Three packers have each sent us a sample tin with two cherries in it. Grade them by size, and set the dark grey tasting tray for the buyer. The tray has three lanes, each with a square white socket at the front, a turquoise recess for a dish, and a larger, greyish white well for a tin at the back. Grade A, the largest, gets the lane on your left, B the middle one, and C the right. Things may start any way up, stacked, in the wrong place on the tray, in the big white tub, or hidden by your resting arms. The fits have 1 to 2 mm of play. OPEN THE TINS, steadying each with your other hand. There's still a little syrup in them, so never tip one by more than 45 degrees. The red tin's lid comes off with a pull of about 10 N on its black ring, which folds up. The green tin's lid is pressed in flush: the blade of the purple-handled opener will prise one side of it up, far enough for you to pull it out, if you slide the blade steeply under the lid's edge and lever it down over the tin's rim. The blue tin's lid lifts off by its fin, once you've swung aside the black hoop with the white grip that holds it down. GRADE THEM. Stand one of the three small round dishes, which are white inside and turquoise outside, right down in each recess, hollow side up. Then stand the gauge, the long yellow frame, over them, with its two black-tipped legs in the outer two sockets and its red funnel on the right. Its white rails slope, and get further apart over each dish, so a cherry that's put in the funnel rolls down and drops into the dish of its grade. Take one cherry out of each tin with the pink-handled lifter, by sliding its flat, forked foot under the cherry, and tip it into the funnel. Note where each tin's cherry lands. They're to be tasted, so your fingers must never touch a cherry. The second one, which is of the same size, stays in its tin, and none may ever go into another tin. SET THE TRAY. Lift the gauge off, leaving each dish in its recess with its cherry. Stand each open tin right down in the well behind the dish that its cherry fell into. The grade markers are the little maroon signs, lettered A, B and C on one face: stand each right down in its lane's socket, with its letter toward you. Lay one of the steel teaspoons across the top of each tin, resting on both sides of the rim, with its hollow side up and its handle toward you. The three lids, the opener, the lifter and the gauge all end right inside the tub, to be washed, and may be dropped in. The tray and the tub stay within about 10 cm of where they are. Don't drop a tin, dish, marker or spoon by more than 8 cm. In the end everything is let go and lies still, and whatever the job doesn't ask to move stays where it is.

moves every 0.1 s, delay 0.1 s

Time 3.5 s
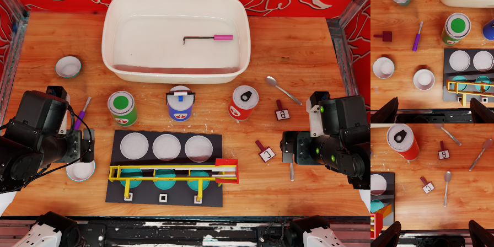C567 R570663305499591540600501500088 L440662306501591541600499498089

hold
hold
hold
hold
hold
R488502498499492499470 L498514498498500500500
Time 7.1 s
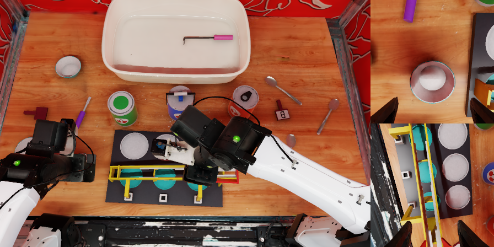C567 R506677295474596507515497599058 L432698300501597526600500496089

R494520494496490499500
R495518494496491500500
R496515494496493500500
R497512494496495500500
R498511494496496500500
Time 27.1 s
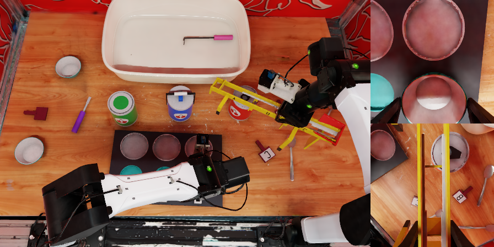C567 R565674329478597513554501584036 L514707294502597525600500494081

L499504500
L499504499
L499504499
L499504500
L499504500
L499504499
L499503499
L499503500
L499503500
L499503499
L499503499
L499503500500500501514
L499503500500500501508
L499503500500500501507
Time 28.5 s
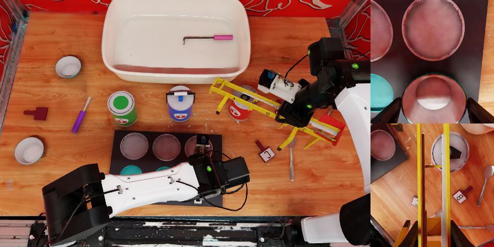C567 R565674329478597513554501584036 L514708294501597525600500494084

hold
L502494500
L502494500
L501478496
L499462492500499499500
L482449489498496498500
L463441488497492497500
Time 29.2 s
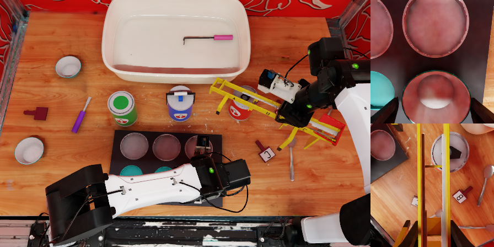C567 R565674329478597513554501584036 L514706292499597525600502494087

L450450490496491497500
L445466491495491500500
L445482493495492502500
L459491493495494503500
L461491494495494501500
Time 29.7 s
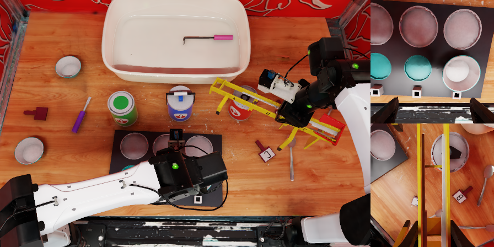C567 R565674329478597513554501584036 L499691290501597523600498501087

L460489496496494499500
L453488497496494499500
L462489496496496499500
L463490496496497500500
L460494496495497500500
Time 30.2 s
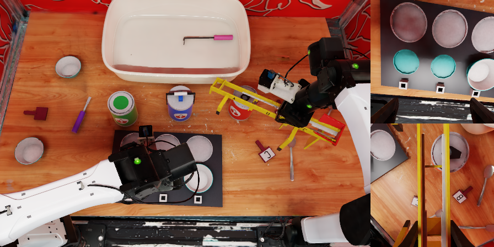C567 R565674329478597513554501584036 L484687290500598521600498510087

L453494497495497500500
L462494496496498500500
L463494496496499500500
L461497497495499500500
L454498498495498500500
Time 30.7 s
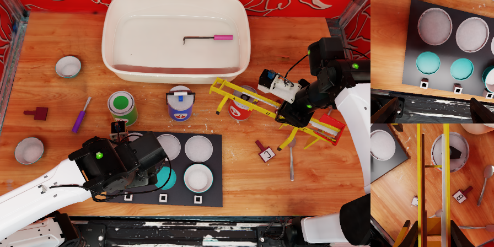C567 R565674329478597513554501584036 L468684292499598518599498516087

L464497496496500500500
L465498495496501500500
L463500497495501500500
L457500499495499499500
L457500499495500499500
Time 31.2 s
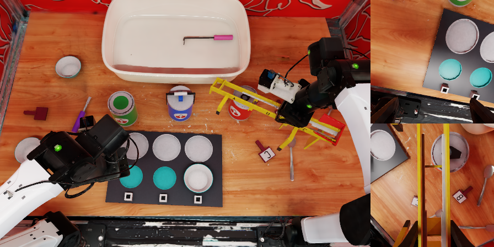C567 R565674329478597513554501584036 L452683294498599515597499524087

L459501499496502498500
L468502498496504498500
L469503499496504498500
L468503502496504498500
L471503502497503498500
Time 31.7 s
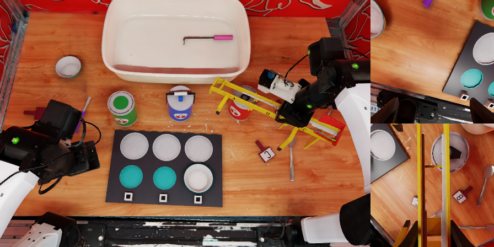C567 R565674329478597513554501584036 L435683297497599511595500531087

L470505504497503498500
L469506507497504497500
L467507510498502497500
L467507515500502497500
L467506519502503497500
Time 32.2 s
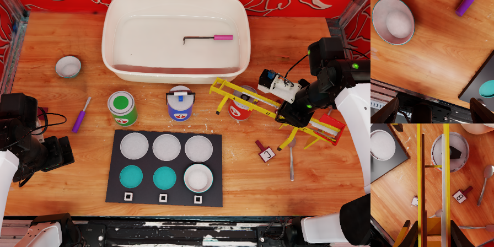C567 R565674329478597513554501584036 L421686298496600504593502537087

L464506522502501497500
L472502521504502498500
L473503525505502499500
L472504525505500499500
L470506526504498499500
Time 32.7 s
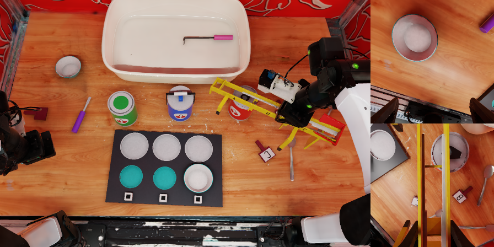C567 R565674329478597513554501584036 L407691303498600499592502540087

L472506525504498499500
L482501520505500500500
L486501518504499500500
L488501516504498499500
L488503516503497499500
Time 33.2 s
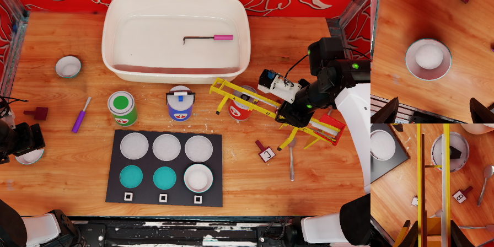C567 R565674329478597513554501584036 L399695308499600498591502542087

L489503515503497499500
L491501514503497500500
L491500513503497500500
L491500512503496500500
L490500512503496499500
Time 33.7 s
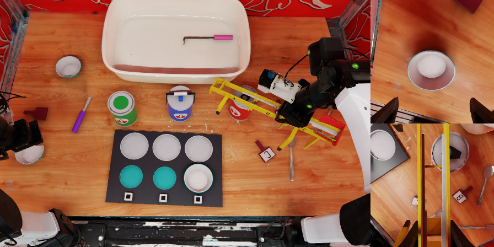C567 R565674329478597513554501584036 L396698311500600496590502544087

L491500511503496499500
L493498510504497500500
L496497508504497500500
L497496507504498500500
L498496507503498499500
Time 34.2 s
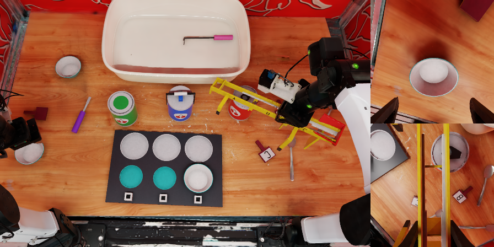C567 R565674329478597513554501584036 L394699313500600496589502546087

L498496506503498499500
L498496506503498499500
L498496505503498499500
L499498504
L500499503
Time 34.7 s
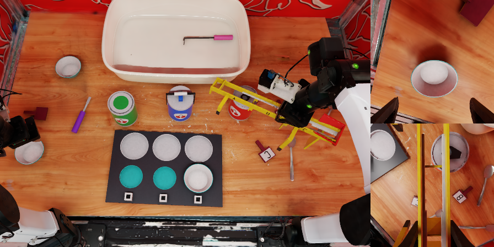C567 R565674329478597513554501584036 L393698314500600498588501547087

hold
hold
hold
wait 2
L500505499
L500510499
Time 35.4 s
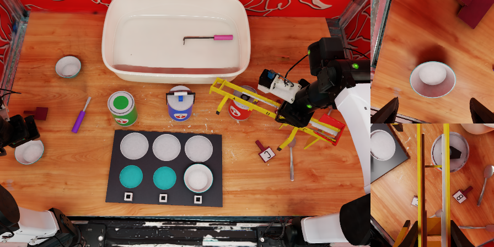C567 R565674329478597513554501584036 L394698314501600499588500547087

L501515499
L503519497
L504517495
L504511495
L504507496
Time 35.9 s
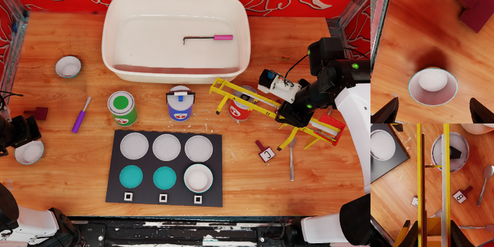C567 R565674329478597513554501584036 L393701315500600500588500548087

L504506495
L504506494
L505506494
L504509494
L503510497
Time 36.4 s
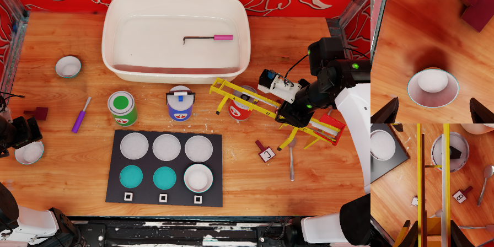C567 R565674329478597513554501584036 L393702315500600500588500548087

L501511499
L500511500
L499509501
L500509501
L500509501
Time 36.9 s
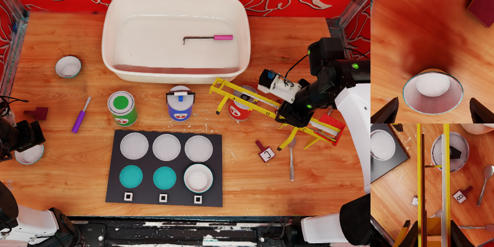C567 R565674329478597513554501584036 L394706314501600499588500548087

L500510500
L500507500
L500504501
hold
hold
